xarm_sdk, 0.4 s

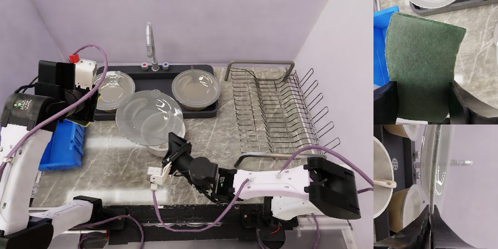R 207 43 236, 71 70 -8, 14 -3 99, 5. L 264 299 317, 69 11 -72, -11 -96 -25, 53. Camera -121 9 860, 51 -3 -86, -2 -100 2
right.set_servo_cartesian([206.8, 43.2, 235.7, 94.5, -6.9, 134.4])
right.set_gripper_position(46)
left.set_servo_cartesian([263.6, 298.8, 316.7, -161.0, -40.8, -18.9])
left.set_gripper_position(537)

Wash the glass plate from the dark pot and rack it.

right.set_servo_cartesian([203.8, 42.5, 243.7, 91.1, -56.2, 134.2])
right.set_gripper_position(0)
left.set_servo_cartesian([269.9, 280.5, 316.9, -162.8, -42.0, -20.6])
left.set_gripper_position(308)
